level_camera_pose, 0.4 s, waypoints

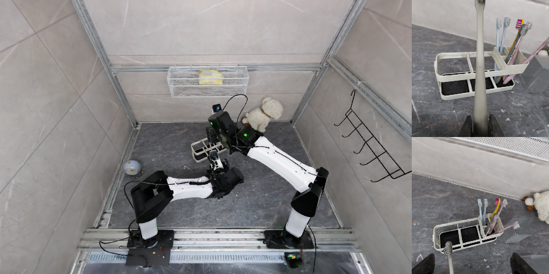R 50 545 516, -15 54 83, 97 -10 24, 74. L 41 713 449, -16 31 94, 97 -15 21, 13. Camera 877, 0 76 65, 100 1 0
R513636379485554583597490524074 L510678362484531594597485521013

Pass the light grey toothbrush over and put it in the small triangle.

R513641377499559581597481516075 L520672365490520598597481514000
